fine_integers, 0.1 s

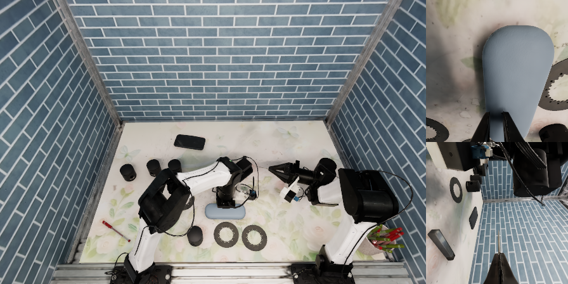R 337 -170 156, 29 96 -1, 1 0 100, 2. L 246 17 49, -2 3 -100, -100 -1 2, 16. Camera -130 62 889, 64 0 -77, -1 -100 0
33685,-17033,15595,3222,20727,20641,181,24573,1683,4873,-22262,22018,514,1603

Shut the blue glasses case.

33685,-17033,15597,3224,20727,20643,0,24149,1328,4696,-22354,22024,256,1686
